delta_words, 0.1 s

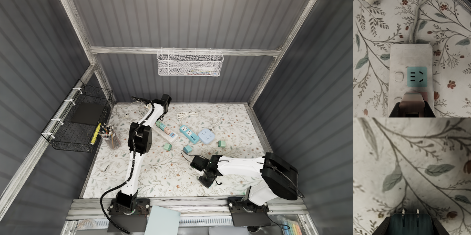R 181 869 236, 1 100 -1, 67 0 74, 44. L -154 792 643, -44 82 36, 66 2 76, 25. Camera 887, 1 78 63, 100 -1 0

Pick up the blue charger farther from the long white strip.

R close 44 L right 1 down 8 tipaway 0 close 25
